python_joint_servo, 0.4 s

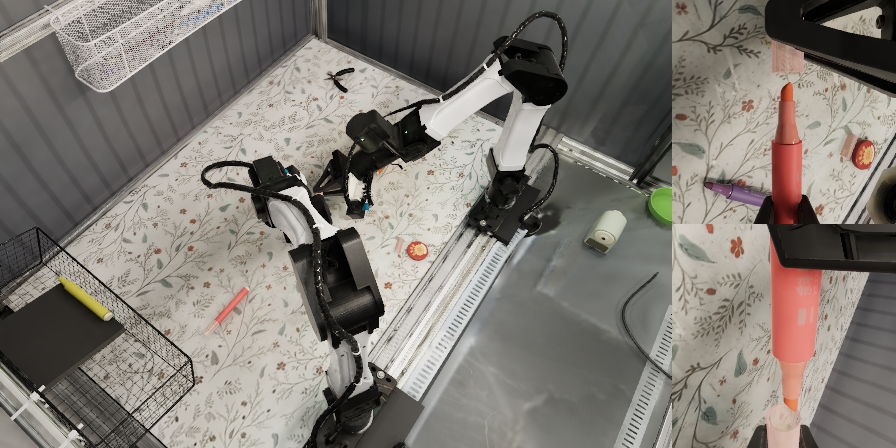R joints 38 91 43 12 -6 -94, 321 -24 112, 55 59 -59, 42 42 81, 14. L joints -30 98 70 -48 33 4, 261 50 120, -10 -56 -82, -60 -62 50, 14. Camera -95 497 998, 32 -44 -84, -81 -59 0
right.servo_j([0.661, 1.584, 0.750, 0.206, -0.108, -1.646])
right.gripper.move(0.014)
left.servo_j([-0.524, 1.714, 1.224, -0.836, 0.568, 0.078])
left.gripper.move(0.014)

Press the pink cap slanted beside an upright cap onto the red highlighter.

right.servo_j([0.672, 1.583, 0.758, 0.202, -0.106, -1.644])
right.gripper.move(0.000)
left.gripper.move(0.000)
